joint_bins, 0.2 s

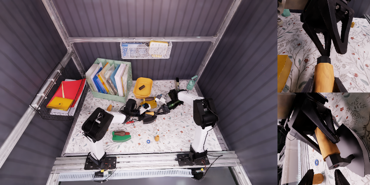R joints 11 114 79 -67 -60 -46, 296 -98 118, -27 83 -48, 62 -23 -75, 29. L joints -33 107 49 25 45 24, 301 -39 100, 11 -92 -37, -99 -13 2, 28. Camera -118 57 883, 63 -2 -78, -4 -100 0

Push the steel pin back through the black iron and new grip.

129 128 128 129 128 129 88 128 128 128 128 128 128 51
